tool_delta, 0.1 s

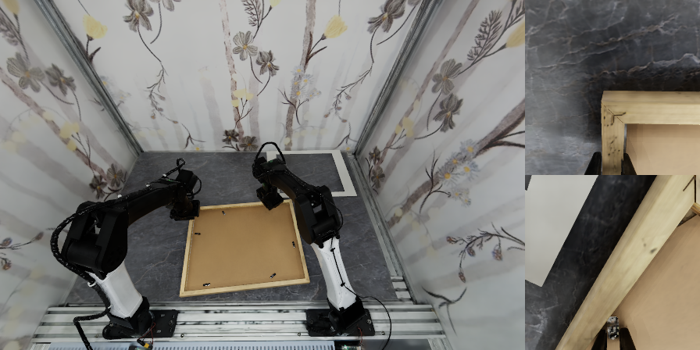R 34 779 466, 1 100 -1, 58 -2 -81, 8. L -287 775 413, -2 99 13, 100 1 10, 13. Camera 803, 0 77 64, 100 -1 0

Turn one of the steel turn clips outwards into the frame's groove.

R499501495500500501492 L500500500500500500487
